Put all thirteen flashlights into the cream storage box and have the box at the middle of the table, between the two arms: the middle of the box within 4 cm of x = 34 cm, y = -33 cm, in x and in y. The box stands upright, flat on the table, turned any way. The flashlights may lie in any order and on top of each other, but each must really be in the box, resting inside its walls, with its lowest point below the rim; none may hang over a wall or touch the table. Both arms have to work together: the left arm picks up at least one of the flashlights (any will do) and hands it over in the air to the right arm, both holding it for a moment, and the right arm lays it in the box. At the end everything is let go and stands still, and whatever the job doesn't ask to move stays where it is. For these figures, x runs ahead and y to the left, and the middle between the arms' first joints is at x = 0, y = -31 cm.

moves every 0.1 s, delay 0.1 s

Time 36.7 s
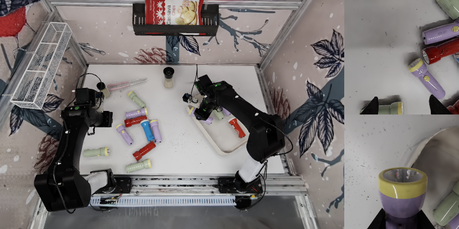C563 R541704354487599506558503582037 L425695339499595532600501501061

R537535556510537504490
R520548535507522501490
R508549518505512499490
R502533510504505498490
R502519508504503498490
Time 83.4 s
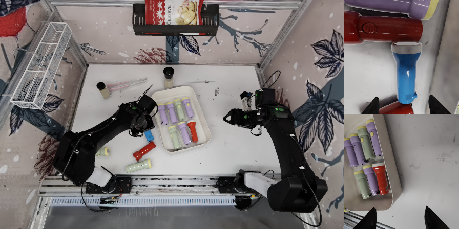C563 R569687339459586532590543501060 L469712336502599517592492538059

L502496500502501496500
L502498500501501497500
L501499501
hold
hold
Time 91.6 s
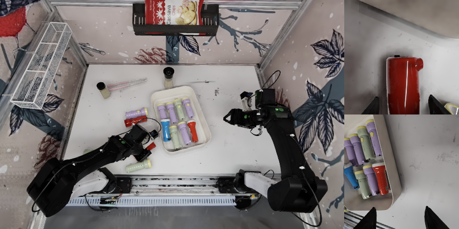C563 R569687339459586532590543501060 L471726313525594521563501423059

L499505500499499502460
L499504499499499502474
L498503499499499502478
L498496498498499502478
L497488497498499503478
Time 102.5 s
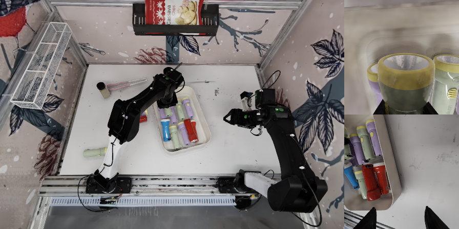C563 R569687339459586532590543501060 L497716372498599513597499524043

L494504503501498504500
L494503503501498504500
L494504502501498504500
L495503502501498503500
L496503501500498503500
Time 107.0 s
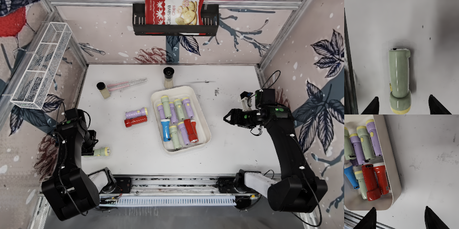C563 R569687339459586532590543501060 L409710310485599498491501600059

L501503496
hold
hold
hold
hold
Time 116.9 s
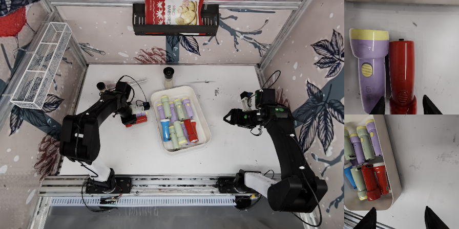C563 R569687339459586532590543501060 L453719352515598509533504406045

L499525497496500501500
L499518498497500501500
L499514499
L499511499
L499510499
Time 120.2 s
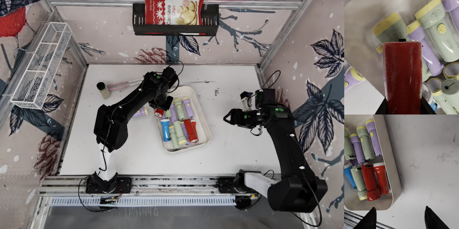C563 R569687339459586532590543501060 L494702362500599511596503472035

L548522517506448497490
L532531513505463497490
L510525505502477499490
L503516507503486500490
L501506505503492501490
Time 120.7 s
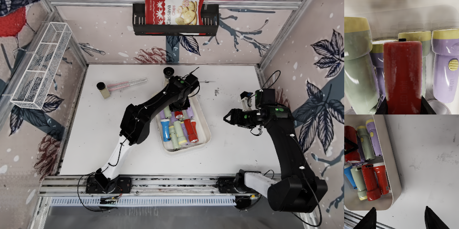C563 R569687339459586532590543501060 L511714366496599512598501521035

L500503503502496502490
L499503501501497502514
L499503501501498502510
L499503501501498502508
L500502502502499502500
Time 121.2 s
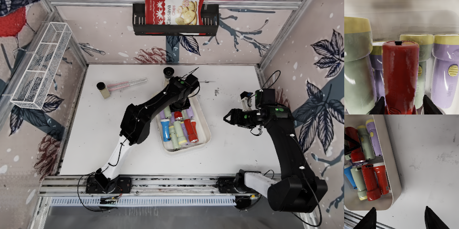C563 R569687339459586532590543501060 L511715367496599513597500525045

L500501502
L500501502
L500501502
hold
hold
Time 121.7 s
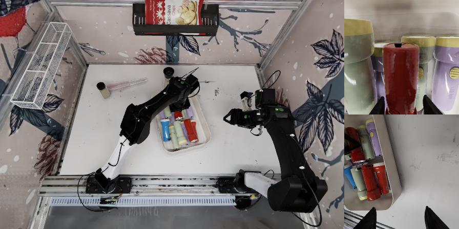C563 R569687339459586532590543501060 L511715367495599514596501526045

hold
L501498501
L501498500
L502498500
L501498500
L501498500
L501498500
L501498500
L501498500
L501498500
L501490500
L500482499
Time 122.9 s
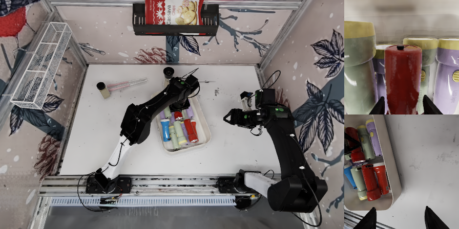C563 R569687339459586532590543501060 L511716368494599514596502527045

L495463498501504498500
L488451495500509498500
L473457497500526497500
L462459501502541494500
L445471501501551495515
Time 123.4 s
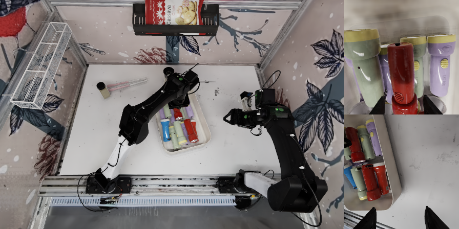C563 R569687339459586532590543501060 L508707367497599515599501514045

L441482503501557496515
L444495499501561498509
L448501495501564498500
L449502494502564497500
L448499496504564495500
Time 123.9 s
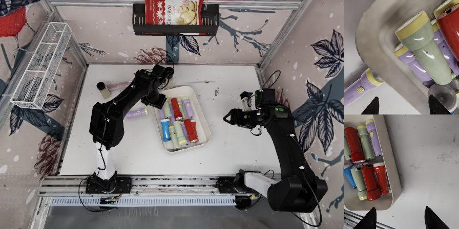C563 R569687339459586532590543501060 L480705365503600508589501454059

L449499497505560494500
L451500497506558493500
L458503497506550494500
L464506497506543494500
L477504496505531494500
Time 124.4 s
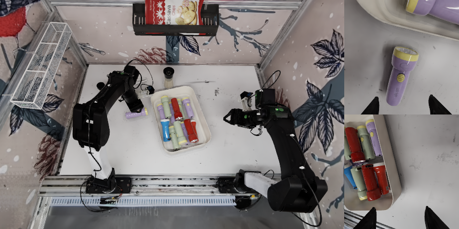C563 R569687339459586532590543501060 L456709365509599504546499411059

L486502495504521495500
L497496497503513495500
L502493497503508495500
L504491498503505494500
L504491498503503494500
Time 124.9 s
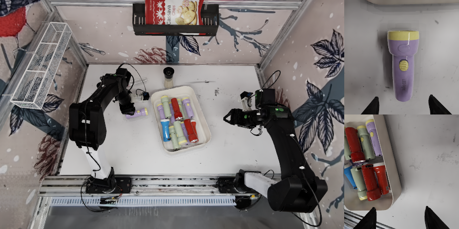C563 R569687339459586532590543501060 L450713364510599502526500404059

L504491498502502494500
L503491497502501494500
L503492498501500495500
L502495498501500497500
L502499498
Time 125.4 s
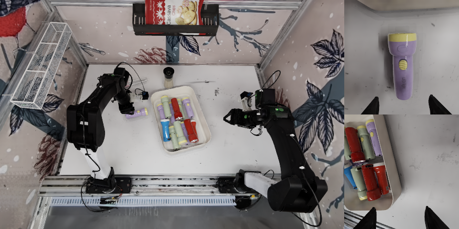C563 R569687339459586532590543501060 L450711364514599505525501403059

L501501498
hold
hold
hold
L500505505502500500500
L501511510504500500500
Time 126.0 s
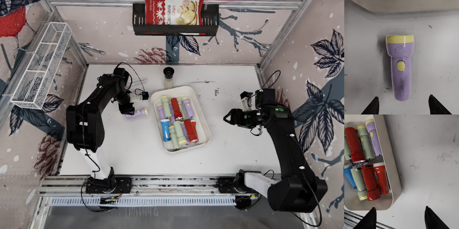C563 R569687339459586532590543501060 L451711363516599504524501403059

L501525511504500500500
L501538511504499500500
L500542506501499500500
L500543502499500501500
L499535500497500501500
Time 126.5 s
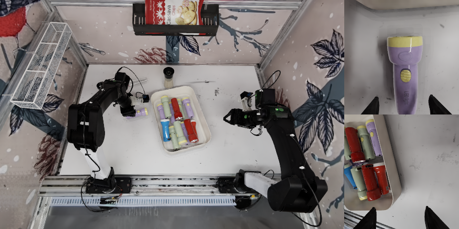C563 R569687339459586532590543501060 L451719365516598508524504403059

L499528498497499501500
L499520498497499501460
L499516497496499501460
L499513497496500501473
L499513497496500501480
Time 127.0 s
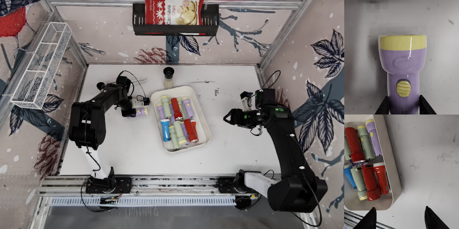C563 R569687339459586532590543501060 L451724364516598508524504403036

L499504496495499501480
L499495495495499501480
L500470494494499501490
L501446496495498501490
L511425498496491501490
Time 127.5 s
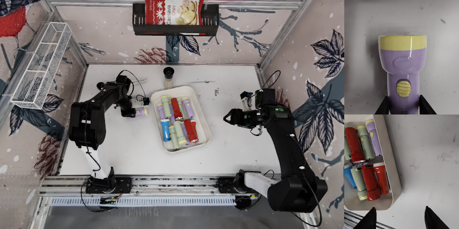C563 R569687339459586532590543501060 L451721363516599504524500403036

L521416494496484502490
L542437495497470501490
L560464498497459501490
L569493500496450499490
L570507507496443498490
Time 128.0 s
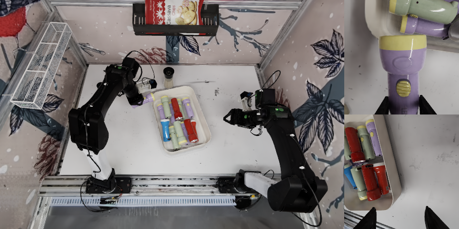C563 R569687339459586532590543501060 L466695366516598511547502412036

L569517511496438498490
L570521514497435497490
L572521514499434497490
L573519513500433496490
L572522514501433496490
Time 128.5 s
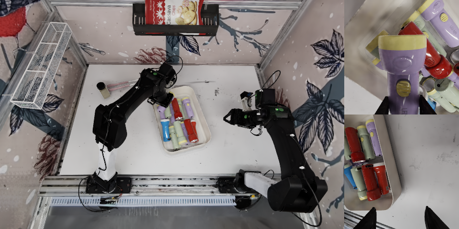C563 R569687339459586532590543501060 L497699365512598513591494459036

L569526512500434495490
L550535511499448497490
L532543509498461499490
L510539506498475503490
L500531508500484504490
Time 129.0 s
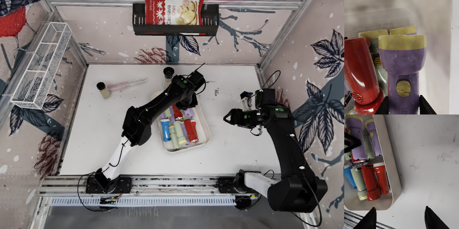C563 R569687339459586532590543501060 L523709367511598516598486516036

L497519507502491504490
L497512507503495504490
L497512506502496505514
L496512505502497505509
L496512505502497505507
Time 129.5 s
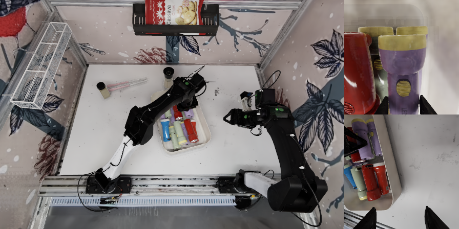C563 R569687339459586532590543501060 L524713367510598515596487524041

L496513505502498505500
L496513504501498505500
L497511503501499503500
L499505502
hold
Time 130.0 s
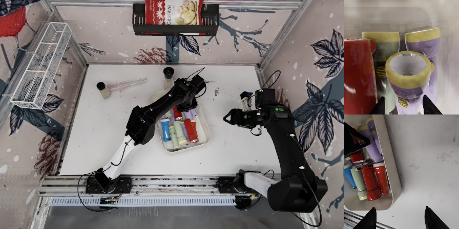C563 R569687339459586532590543501060 L522716369505598517596491527045

L500498500
L500498499
L500498498
L500497498
L500496499
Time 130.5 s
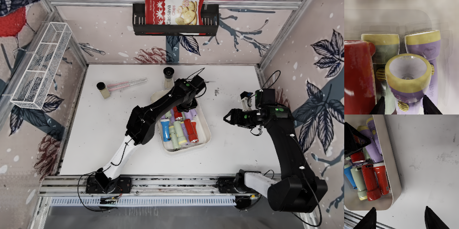C563 R569687339459586532590543501060 L522717369505598517596491527045

L500495499
L500494500
L500494500
L500494499
L501494499
L501494499
L501496500
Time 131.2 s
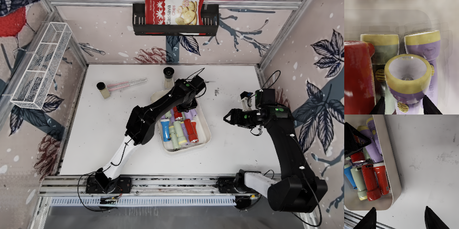C563 R569687339459586532590543501060 L522717369505598518596490527045

L500498500
hold
hold
L501490500
L501481500502500498500
L496460499505500496500
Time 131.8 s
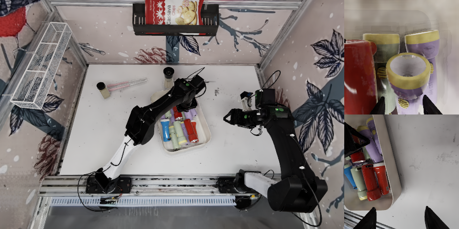C563 R569687339459586532590543501060 L522715369506598518596490527045

L489446498508500495500
L465450493509499497500
L445461489511499500500
L424482485508499506515
L418494488507498509515
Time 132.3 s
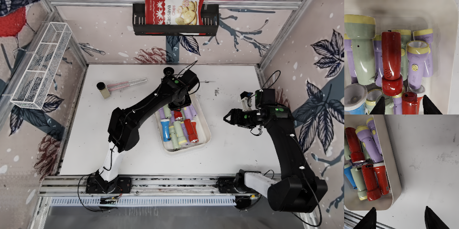C563 R569687339459586532590543501060 L510697362508597524595485526048

L419500489506499510509
L419503485505500511500
L421502483505501511500
L424500483505502511500
L436500487504502509500
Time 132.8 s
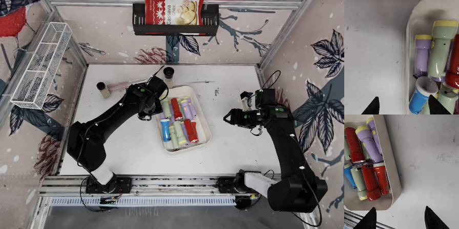C563 R569687339459586532590543501060 L475695351497596527595494530059

L446501490503503509500
L463504496502503507500
L475506499501503506500
L487506503500503504500
L493506505500502503500
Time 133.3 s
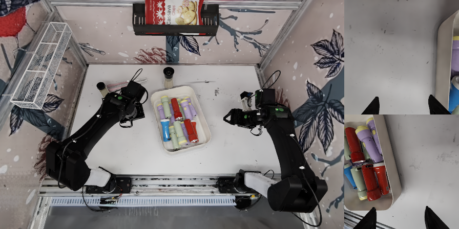C563 R569687339459586532590543501060 L458693345492595530596499529059

L496505505500501503500
L497505505
L497505505
L497505505
L497505504
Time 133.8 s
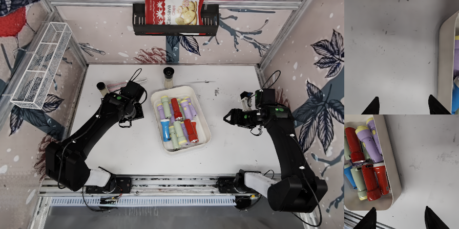C563 R569687339459586532590543501060 L457693346491595530596500528059

L498506503
L498506502
L499505501
L499503500
hold
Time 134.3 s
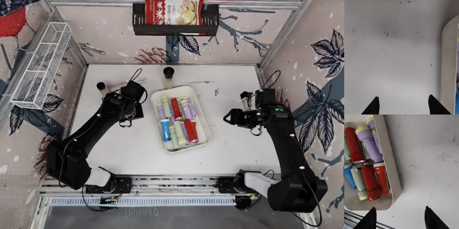C563 R569687339459586532590543501060 L456694347489595530596502528059

hold
hold
hold
hold
hold
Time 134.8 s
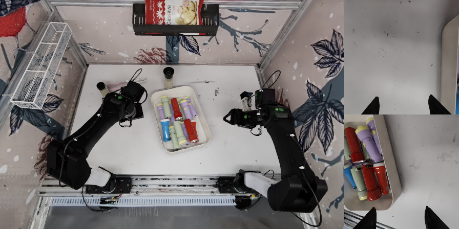C563 R569687339459586532590543501060 L456695347489595530596502528059

hold
hold
hold
hold
hold
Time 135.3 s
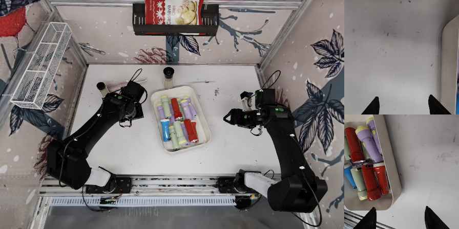C563 R569687339459586532590543501060 L456695347489595530596502528059

hold
hold
hold
hold
hold
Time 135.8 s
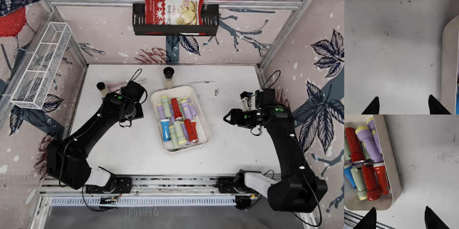C563 R569687339459586532590543501060 L456695347489595530596502528059

done
